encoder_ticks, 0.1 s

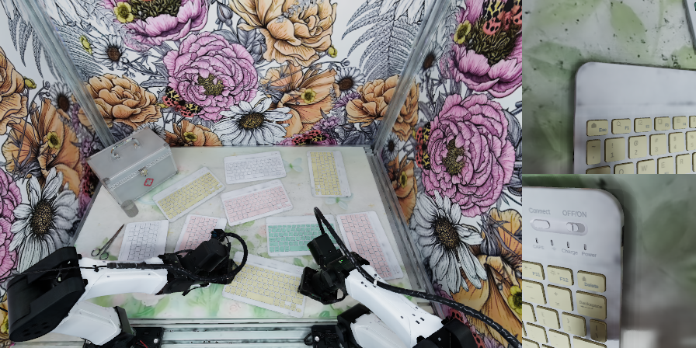R joints 25 54 23 -48 -16 43, 119 -200 28, 6 32 -95, -26 -91 -32, 40. L joints -57 83 32 -2 -4 -47, 188 27 37, 37 -47 -80, -25 -88 40, 41. Camera -147 -66 877, 65 0 -76, -1 -100 0
2338,2663,2312,1507,1869,2532,40,1395,2994,2416,2024,2004,1513,41

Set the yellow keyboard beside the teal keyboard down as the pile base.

2342,2677,2295,1558,1872,2536,40,1393,3016,2389,2064,1990,1511,40
